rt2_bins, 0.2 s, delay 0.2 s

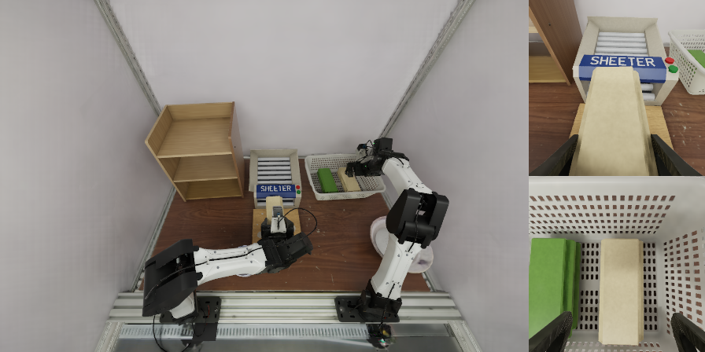R 535 -404 130, 52 2 -86, 4 -100 0, 90. L 273 2 146, 91 4 -41, 4 -100 0, 70. Camera -42 39 795, 64 1 -77, 0 -100 -1

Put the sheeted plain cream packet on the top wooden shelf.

0 128 128 128 128 128 128 1 132 148 148 128 131 128 74
